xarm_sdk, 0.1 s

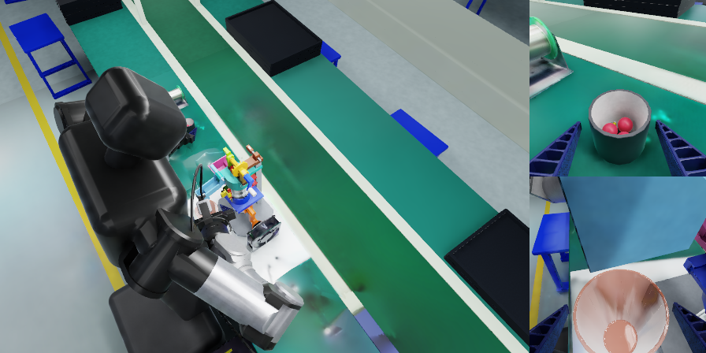R 158 34 132, 17 85 -50, 98 -19 1, 102. L 306 519 21, 80 54 -26, 56 -83 0, 75. Camera 26 -536 1228, 29 45 -84, 83 -55 0
right.set_servo_cartesian([158.2, 34.0, 132.2, 179.2, -60.0, 79.5])
right.set_gripper_position(838)
left.set_servo_cartesian([306.1, 519.4, 20.7, -180.0, -75.0, 34.0])
left.set_gripper_position(619)

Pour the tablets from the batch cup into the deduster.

right.set_servo_cartesian([158.3, 34.1, 132.3, 179.3, -60.0, 79.5])
right.set_gripper_position(842)
left.set_servo_cartesian([308.3, 520.2, 20.0, -180.2, -75.1, 34.1])
left.set_gripper_position(306)
